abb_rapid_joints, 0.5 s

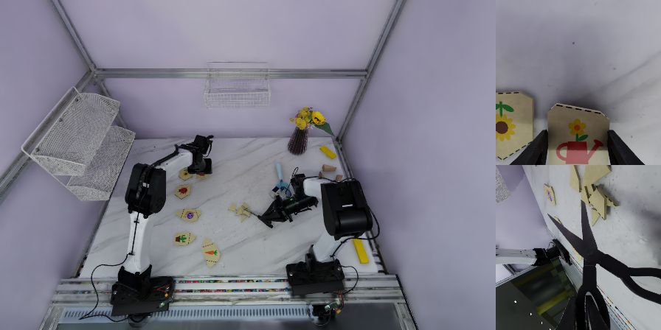R joints 2 92 42 -51 -62 3, 196 -148 90, -13 88 -46, -22 -48 -85, 8. L joints -24 133 105 -42 -9 -19, 492 111 30, 37 0 -93, -5 -100 -2, 55. Camera -179 -38 904, 62 -6 -79, -10 -100 0
T_ROB_R: MoveAbsJ [1.5,92.2,42.0,-51.1,-61.7,3.3], vmax, fine, tool0;
T_ROB_R: g_MoveTo 8.4;
T_ROB_L: MoveAbsJ [-23.8,132.9,104.7,-41.8,-8.7,-19.4], vmax, fine, tool0;
T_ROB_L: g_MoveTo 55.3;

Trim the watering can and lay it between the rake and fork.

T_ROB_R: MoveAbsJ [1.5,92.2,42.0,-51.0,-61.7,3.3], vmax, fine, tool0;
T_ROB_R: g_MoveTo 0.0;
T_ROB_L: MoveAbsJ [-23.7,134.5,103.8,-39.7,-8.4,-18.7], vmax, fine, tool0;
T_ROB_L: g_MoveTo 49.4;
